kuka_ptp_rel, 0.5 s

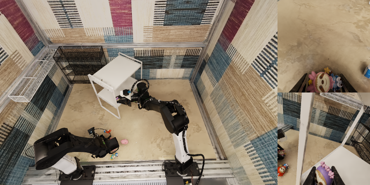R joints 29 120 78 32 -64 -26, 386 76 204, -5 100 -8, 96 7 27, 27. L joints -60 90 26 -33 -51 -98, 193 233 18, 62 46 -64, 58 -81 -2, 52. Camera -117 -60 898, 63 -1 -78, -3 -100 -1

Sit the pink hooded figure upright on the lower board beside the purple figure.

R: PTP_REL {A1 0.05, A2 -0.02, A3 0.12, A4 -0.15, A5 0.04, A6 0.01}
R: GRIP(19.7)
L: PTP_REL {A1 0.06, A2 -0.11, A3 -0.11, A4 0.34, A5 0.11, A6 0.26}
L: GRIP(44.8)
